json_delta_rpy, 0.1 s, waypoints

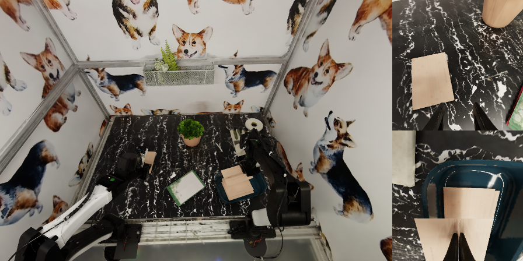R 238 -304 103, 3 -4 -100, -96 -27 -2, 2. L 279 198 127, 69 -22 -69, -31 -95 -1, 36. Camera -128 -49 884, 64 -1 -77, -3 -100 -1

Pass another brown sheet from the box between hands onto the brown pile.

{"right": {"position": {"x": -12.7, "y": 41.3, "z": 21.9}, "rotation": {"roll": 1.0, "pitch": 1.9, "yaw": -0.5}, "grip": 0.00}, "left": {"position": {"x": -18.4, "y": -32.6, "z": 19.6}, "rotation": {"roll": 0.3, "pitch": 0.5, "yaw": -9.9}}}
